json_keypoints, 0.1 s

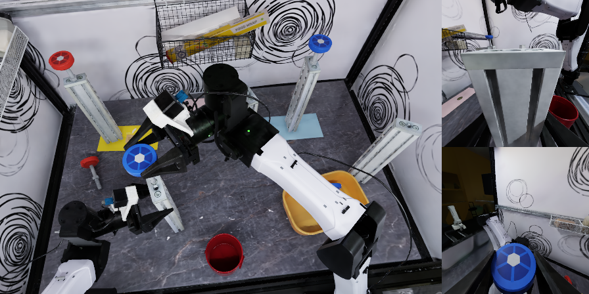R 232 146 450, -57 82 0, 82 57 3, 58. L 236 147 233, 36 -93 2, -93 -36 -3, 61. Camera 15 4 865, 50 1 -87, -1 -100 -1
{"right": {"points": [300.5, 47.4, 449.0, 200.1, 123.8, 448.5, 264.0, 168.2, 450.5]}, "left": {"points": [193.2, 259.4, 231.4, 198.5, 132.9, 232.1, 273.8, 161.9, 234.6]}}

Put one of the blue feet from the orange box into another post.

{"right": {"points": [306.3, 52.4, 433.9, 210.1, 129.9, 433.7, 256.9, 165.6, 434.2]}, "left": {"points": [193.0, 259.3, 226.1, 208.7, 136.7, 226.8, 263.5, 157.8, 227.1]}}
